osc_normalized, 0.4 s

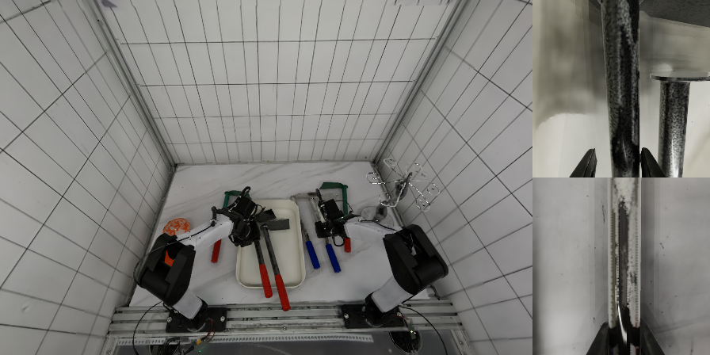R 325 -189 15, 40 6 -91, 15 -99 0, 21. L 265 109 57, 10 -33 -94, 24 -91 34, 34. Camera -106 59 896, 64 -1 -77, -2 -100 -1

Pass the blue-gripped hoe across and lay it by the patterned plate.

[-0.027, 0.008, 0.280, 0.077, -0.065, 0.009, 1.00, 0.158, 0.042, 0.370, -0.314, -0.139, 0.038, 0.25]
